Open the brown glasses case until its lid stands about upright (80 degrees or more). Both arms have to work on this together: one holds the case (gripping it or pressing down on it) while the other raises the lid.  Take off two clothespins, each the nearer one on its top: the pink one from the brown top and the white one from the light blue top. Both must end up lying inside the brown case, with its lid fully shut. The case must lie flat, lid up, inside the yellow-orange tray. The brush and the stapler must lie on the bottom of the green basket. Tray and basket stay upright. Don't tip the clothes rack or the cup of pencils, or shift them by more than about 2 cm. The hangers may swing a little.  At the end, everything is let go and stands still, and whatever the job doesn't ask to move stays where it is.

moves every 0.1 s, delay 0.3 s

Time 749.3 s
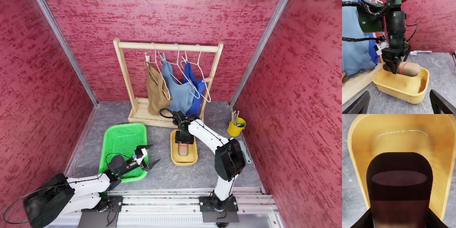C551 R525699355499599511600501497062 L486679329588498548548515413085

R505506504500498497490
R504506504
R504506503
R503504502
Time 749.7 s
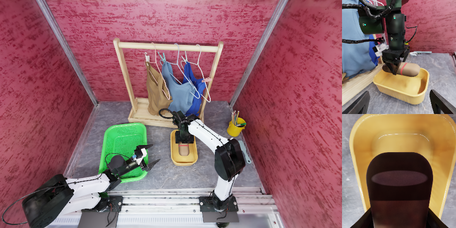C551 R525700356500599512600500502062 L486678329588498548548515413085

R503501501
hold
hold
hold
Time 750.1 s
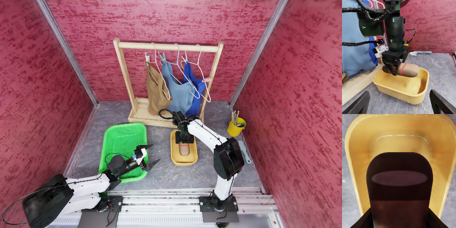C551 R526701357502599512600498504062 L486678329588498548548515413085

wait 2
R500506499 L488497507500496500500
R499512499 L475493514499492500500
R499526500 L446491526497482500500
R498535502 L426495532493476500500
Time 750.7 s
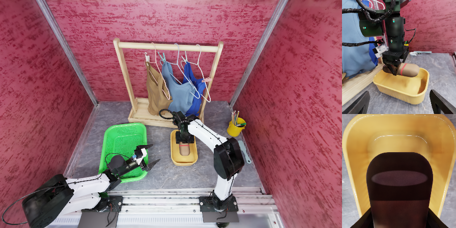C551 R527701357502599512600498503062 L486678329588498548548515413085

R497540503 L412506535490471501500
R495540505 L411517534486470501500
R494529507503500503490 L412524531484470499506
R493521508503500503490 L412525529485470497506
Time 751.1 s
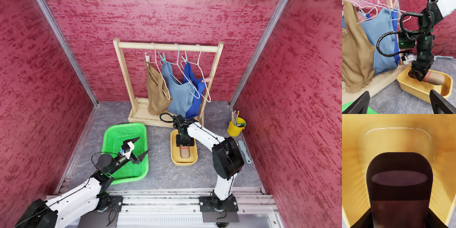C551 R528710355503599510600496504062 L466669339573490568568516429085

R493514508503500503490 L410517526489470495505
R494512506502501502490 L409510524493470495500
R495510503 L408503523496470495500
R496508502 L406490523501469496500
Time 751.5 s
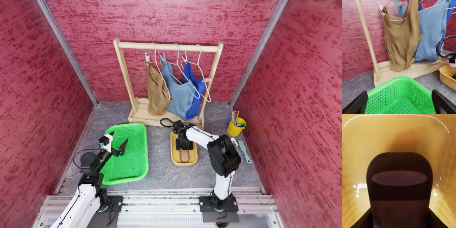C551 R528720355503599510600496504062 L433672350539497592592509461091

R497505501 L413479522506471499500
R497503501 L418476521508473501500
R498503500500500501514 L439478516508479502500
R498502499500500501514 L456477512508485503500
